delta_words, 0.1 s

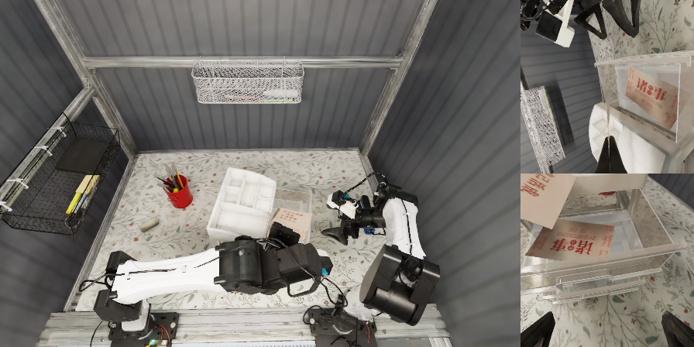R 213 695 378, -77 57 28, 35 1 94, 96. L 67 574 276, 32 55 77, -24 84 -49, 0. Camera 886, -1 77 63, 100 1 0

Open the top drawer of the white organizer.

R right 0 tipaway 0 open 1 L right 5 down 16 away 33 tipnear 4 ccw 5 tipleft 3 close 1
